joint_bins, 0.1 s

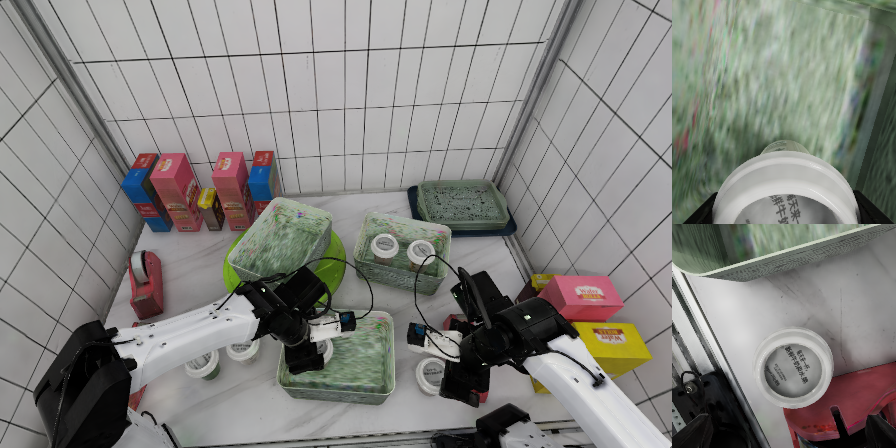R joints 19 51 48 -77 -11 -47, 125 -227 133, 9 24 -97, 92 -38 -1, 92. L joints -49 93 62 -44 10 33, 198 27 81, 2 -33 -94, -99 -10 1, 72. Camera -94 -15 818, 66 -2 -75, -6 -100 -2

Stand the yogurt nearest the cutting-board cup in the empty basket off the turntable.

128 128 128 128 128 128 255 128 129 127 129 128 128 170
